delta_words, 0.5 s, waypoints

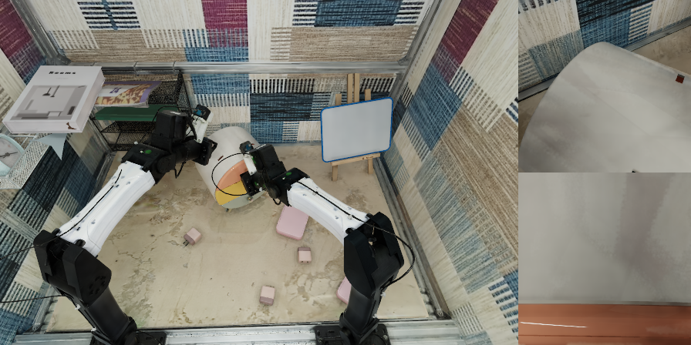R -28 695 543, -40 67 63, 84 -1 54, 46. L -143 582 577, 40 55 74, 88 0 -48, 21. Camera 889, 0 78 63, 100 0 0

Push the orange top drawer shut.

R up 16 near 1 tipaway 2 tipleft 2 close 1 L close 1
